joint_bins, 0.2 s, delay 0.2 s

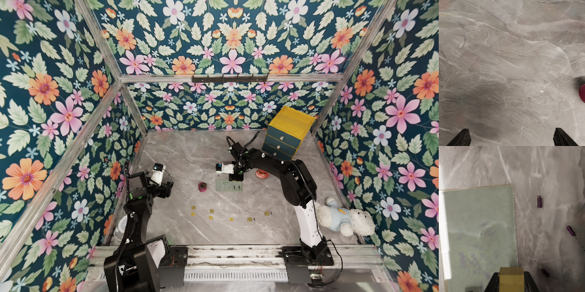R joints 35 126 94 -44 -15 -49, 365 5 33, 4 36 -93, 100 -7 2, 20. L joints 19 59 30 -16 26 23, 294 329 125, 73 -20 -65, -26 -97 1, 70. Camera -113 62 906, 63 0 -78, 0 -100 -1

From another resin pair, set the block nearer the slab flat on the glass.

128 128 128 128 128 127 0 128 128 128 128 128 128 195
